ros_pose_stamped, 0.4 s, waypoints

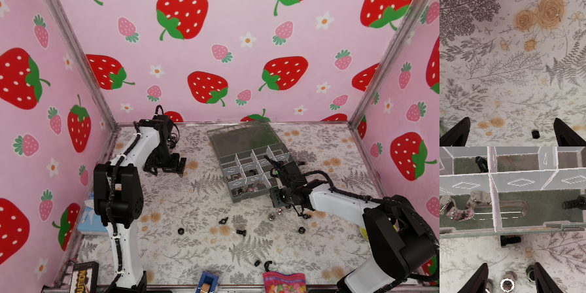R 334 -158 61, 47 11 -87, 23 -97 0, 53. L 405 250 107, 1 -3 -100, -12 -99 3, 95. Camera -124 46 900, 64 1 -77, 0 -100 -2
right_pose: {position: {x: 0.3344, y: -0.1577, z: 0.0611}, orientation: {x: -0.962, y: -0.111, z: -0.249, w: 0.026}}
right_gripper: {position: 0.0530}
left_pose: {position: {x: 0.4046, y: 0.2501, z: 0.1074}, orientation: {x: 0.998, y: -0.061, z: 0.005, w: 0.015}}
left_gripper: {position: 0.0954}

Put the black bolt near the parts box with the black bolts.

right_pose: {position: {x: 0.3323, y: -0.1571, z: 0.0595}, orientation: {x: -0.963, y: -0.112, z: -0.245, w: 0.029}}
right_gripper: {position: 0.0522}
left_pose: {position: {x: 0.4013, y: 0.2562, z: 0.1018}, orientation: {x: 0.998, y: -0.056, z: -0.003, w: -0.001}}
left_gripper: {position: 0.0956}
